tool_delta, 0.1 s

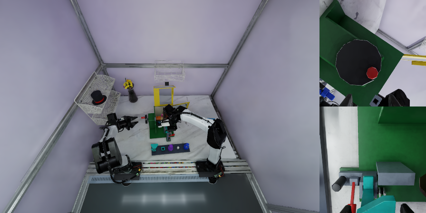R 78 776 391, -24 97 -2, -11 -1 99, 47. L -184 724 438, 79 31 53, -6 -82 57, 37. Camera 892, 1 78 62, 100 -1 0

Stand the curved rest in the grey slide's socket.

R497499497501498500501 L500500500500500500501
